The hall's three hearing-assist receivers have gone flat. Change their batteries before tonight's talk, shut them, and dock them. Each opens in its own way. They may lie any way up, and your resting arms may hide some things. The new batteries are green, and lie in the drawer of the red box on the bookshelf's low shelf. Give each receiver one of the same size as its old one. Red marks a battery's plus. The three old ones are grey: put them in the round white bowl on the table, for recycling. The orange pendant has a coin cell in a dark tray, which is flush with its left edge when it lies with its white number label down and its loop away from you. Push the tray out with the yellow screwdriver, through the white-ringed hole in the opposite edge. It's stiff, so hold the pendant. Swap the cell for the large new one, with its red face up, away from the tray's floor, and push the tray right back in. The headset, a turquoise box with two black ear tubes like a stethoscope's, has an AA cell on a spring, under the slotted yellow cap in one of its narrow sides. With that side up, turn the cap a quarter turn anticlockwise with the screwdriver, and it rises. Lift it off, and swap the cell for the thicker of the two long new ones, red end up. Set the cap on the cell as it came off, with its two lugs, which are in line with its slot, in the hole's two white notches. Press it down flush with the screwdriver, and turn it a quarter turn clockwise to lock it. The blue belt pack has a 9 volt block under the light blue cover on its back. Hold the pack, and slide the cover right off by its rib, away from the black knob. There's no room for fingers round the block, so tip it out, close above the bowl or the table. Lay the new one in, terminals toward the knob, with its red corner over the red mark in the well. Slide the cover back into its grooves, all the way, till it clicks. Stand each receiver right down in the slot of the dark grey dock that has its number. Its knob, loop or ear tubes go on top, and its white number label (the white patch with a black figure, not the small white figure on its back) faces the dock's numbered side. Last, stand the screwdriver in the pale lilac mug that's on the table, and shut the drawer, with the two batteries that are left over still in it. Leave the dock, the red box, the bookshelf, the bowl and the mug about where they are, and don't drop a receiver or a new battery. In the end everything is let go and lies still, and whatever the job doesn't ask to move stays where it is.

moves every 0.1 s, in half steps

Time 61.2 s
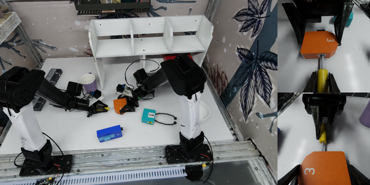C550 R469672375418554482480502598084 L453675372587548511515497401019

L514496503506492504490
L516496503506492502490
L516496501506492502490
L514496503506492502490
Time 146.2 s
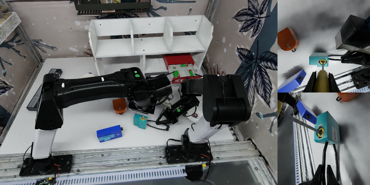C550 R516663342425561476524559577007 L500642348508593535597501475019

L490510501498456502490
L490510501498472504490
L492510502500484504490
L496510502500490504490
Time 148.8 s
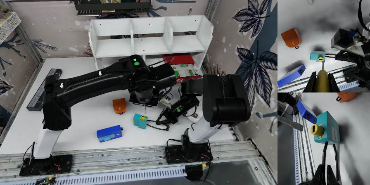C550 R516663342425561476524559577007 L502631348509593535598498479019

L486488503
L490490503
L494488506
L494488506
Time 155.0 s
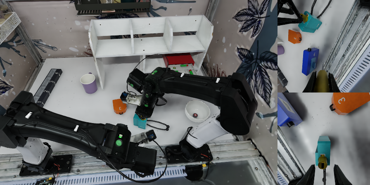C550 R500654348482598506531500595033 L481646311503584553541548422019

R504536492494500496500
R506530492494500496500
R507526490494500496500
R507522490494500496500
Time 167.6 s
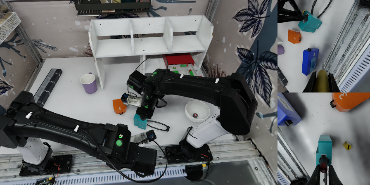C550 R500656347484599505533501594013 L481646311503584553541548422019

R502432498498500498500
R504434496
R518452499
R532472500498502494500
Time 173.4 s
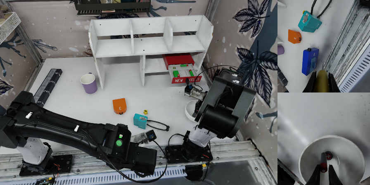C550 R567662358477597511560505580013 L481646311503584553541548422019

R511500519506502494514
R507500512506500496509
R507500510
R506500508
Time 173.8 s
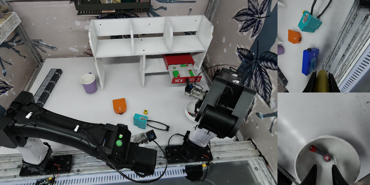C550 R568662359478597514560502580025 L481646311503584553541548422019

R504500506
R499464510504508500500
R493430516508516504500
R488404527514528507500
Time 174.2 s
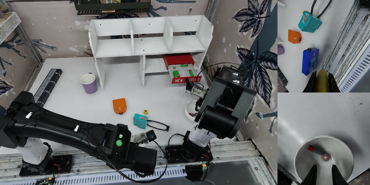C550 R569658361480596517563500578025 L481646311503584553541548422019

R480392535519536511500
R472396533519540517500
R470402532519544521500
R470404536519546521500
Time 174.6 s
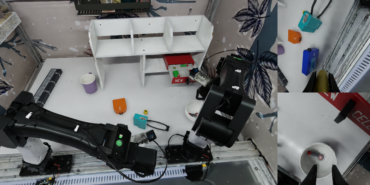C550 R567643367480593532577494564025 L481646311503584553541548422019

R472402541521546519500
R479412553523548519500
R489422563523548519500
R500442580523548517500
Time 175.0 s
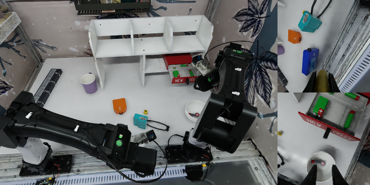C550 R563633374481588543589497546025 L481646311503584553541548422019

R509454599527548516500
R513466587523538511500
R521470593524538507500
R527470600526538505500
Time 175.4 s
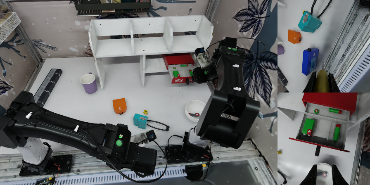C550 R563631384483583552596502529025 L481646311503584553541548422019

R527470596526534501500
R529472596526534501500
R527472588524532499500
R525474584522530499500
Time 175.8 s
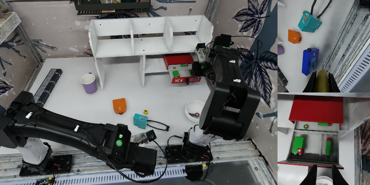C550 R565632395488580559599504516025 L481646311503584553541548422019

R522484565516522497500
R521488549512516495500
R518492537510510493500
R514488529510506493500
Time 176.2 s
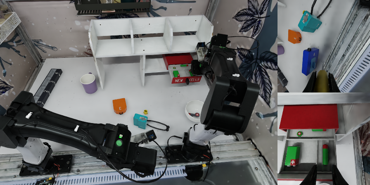C550 R566634400491580560599504509025 L481646311503584553541548422019

R511490525508504492500
R509496523506504492500
R509502523504504494500
R509508523504504494500
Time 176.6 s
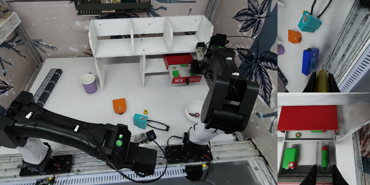C550 R566634401492580560600503509025 L481646311503584553541548422019

R509508521504502494500
R509504519504502494500
R507498516506502494500
R507494516506502494500
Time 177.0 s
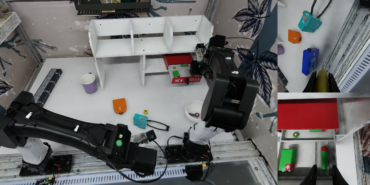C550 R566637401492581559600504509025 L481646311503584553541548422019

R507492516506502494500
R507490516506502494500
R507490516506502494500
R507490514506502494500
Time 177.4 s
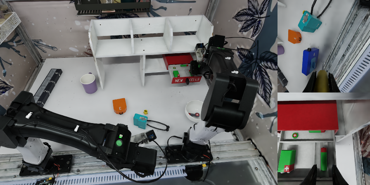C550 R567636402493580559600502508025 L481646311503584553541548422019

R505492510506502496500
R504492508
R502496504
hold
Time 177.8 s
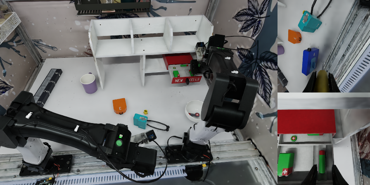C550 R567636403495579561600501508025 L481646311503584553541548422019

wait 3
R496510502498498500500
R492518504496498500500
R492520504494496500500
R494524502494498500500
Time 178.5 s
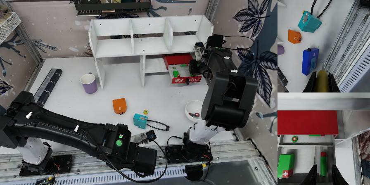C550 R566637404494579561600501509025 L481646311503584553541548422019

R500524500494500500500
R500524500
R500524500494500500500
R498526500492500500500
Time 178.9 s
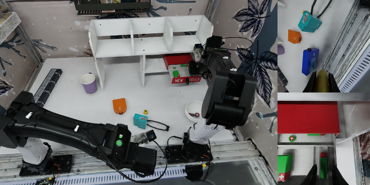C550 R566639404494580559600500509025 L481646311503584553541548422019

R498526500492500500500
R500520500
R500512498
R500508498
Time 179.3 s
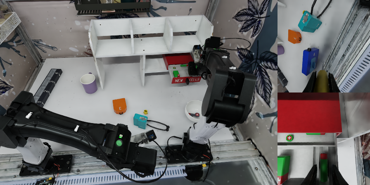C550 R566641405495582558600500509025 L481646311503584553541548422019

R500508498
R500508498
R500508498
R500508498
R500506498
R500506498
R500504498
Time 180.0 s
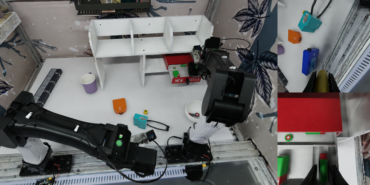C550 R566642405495582557600501509025 L481646311503584553541548422019

hold
hold
hold
R500500500500500500474
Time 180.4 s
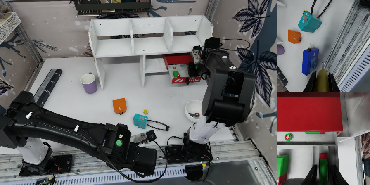C550 R566642405495582557600501509025 L481646311503584553541548422019

R500500500500500500474
R500500500500500500488
R500500500500500500488
R500500500500500500488
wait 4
R502482500502500500490
R504466498504500500490
R504448498506500500490
R502432498508500500490
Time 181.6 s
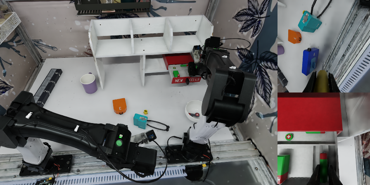C550 R566641404494582556600501509013 L481646311503584553541548422019

R493412490514500501490
R483402475516498503490
R478416465514494503490
R472434464510490503490
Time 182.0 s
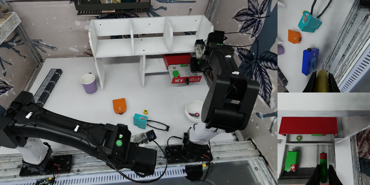C550 R566632402495580560600500509013 L481646311503584553541548422019

R456454454506480500490
R441462439502470498490
R436466432502464498490
R434480420500462498490
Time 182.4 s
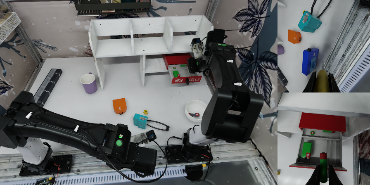C550 R559625395489578562598498520013 L481646311503584553541548422019

R436498416498460500490
R438510419496462500490
R440514419496460502490
R440518419496460502490
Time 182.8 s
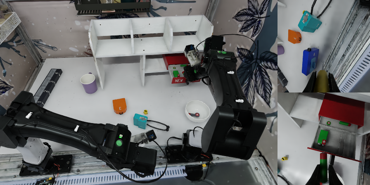C550 R551627384480579558593497536013 L481646311503584553541548422019

R442520419496460502490
R438532423496460502490
R438542431498458504490
R445540445498464504490
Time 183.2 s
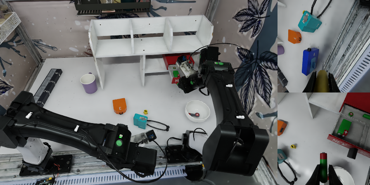C550 R544633374472580552587498550013 L481646311503584553541548422019

R452546465498468504490
R453552483500470502490
R456556494502472502490
R458558504504474502490
